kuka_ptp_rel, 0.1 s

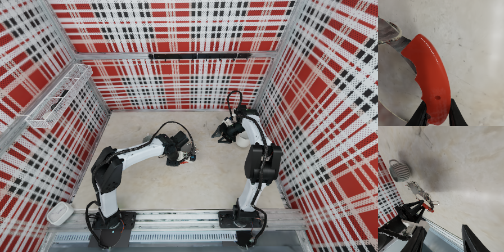R joints -4 105 94 -76 -40 11, 360 -216 175, 7 64 -76, -21 -74 -64, 49. L joints -48 111 85 -54 -1 49, 276 6 75, 14 -13 -98, -98 11 -16, 27. Camera -127 -66 875, 64 0 -77, 0 -100 -1

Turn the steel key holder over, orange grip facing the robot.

R: PTP_REL {A1 -0.07, A2 -0.10, A3 -0.17, A4 0.12, A5 -0.12, A6 -0.08}
R: GRIP(49.7)
L: PTP_REL {A1 -0.04, A2 0.62, A3 -0.35, A4 0.22, A5 0.00, A6 -0.05}
L: GRIP(0.0)
